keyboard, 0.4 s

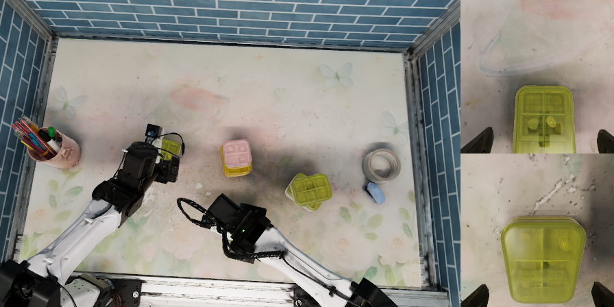R 43 899 -5, 1 100 -1, 25 1 97, 88. L -190 880 206, 15 78 61, 97 0 -24, 88. Camera 948, 0 97 23, 100 0 0

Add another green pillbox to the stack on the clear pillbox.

R> f19 x1
